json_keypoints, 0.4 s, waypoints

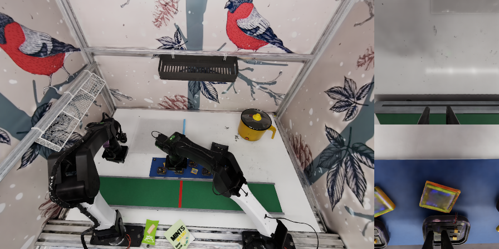R 289 85 24, -1 -2 -100, 0 -100 2, 7. L 297 364 78, -1 0 -100, 0 -100 0, 19. Camera -82 29 809, 66 2 -75, 4 -100 1
{"right": {"points": [290.4, 86.7, 144.1, 288.8, 98.0, 23.9, 288.7, 71.3, 24.4]}, "left": {"points": [298.4, 364.4, 198.4, 297.0, 344.4, 78.5, 296.9, 383.9, 78.4]}}

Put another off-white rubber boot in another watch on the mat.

{"right": {"points": [290.7, 86.8, 147.0, 289.8, 96.7, 26.9, 289.5, 74.6, 27.1]}, "left": {"points": [297.8, 364.6, 198.5, 296.7, 344.9, 78.5, 296.6, 384.7, 78.6]}}
